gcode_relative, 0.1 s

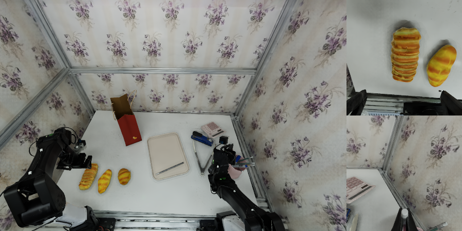R 325 -369 211, 78 -62 -7, -56 -74 37, 5. L 233 407 129, -2 0 -100, 4 -100 0, 94. Camera -87 -67 873, 68 0 -73, 1 -100 1

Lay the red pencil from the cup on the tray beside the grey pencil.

T1 G91 G1 X0.8 Y3.8 Z13.7 A0.0 B0.0 C0.0 S0.0
T2 G91 G1 X0.0 Y0.0 Z0.0 A0.0 B0.0 C0.0 S95.0
